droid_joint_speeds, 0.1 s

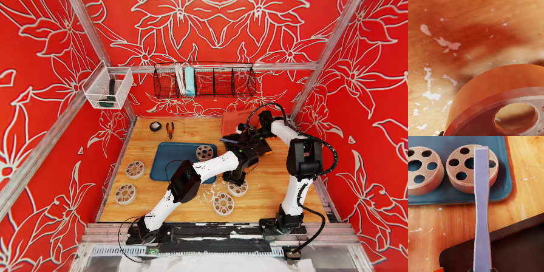R joints 2 112 88 -54 -47 -73, 402 -166 132, 12 75 -65, 99 -16 0, 12. L joints -64 136 121 -77 0 -37, 206 -100 52, -1 2 -100, -43 -90 -2, 42. Camera -143 45 865, 64 -2 -77, -5 -100 -2

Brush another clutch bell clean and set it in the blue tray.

[0.00, 0.00, 0.00, 0.00, 0.00, 0.00, 1.00, 0.16, -0.44, -0.57, 0.16, 0.01, 0.23, 0.77]
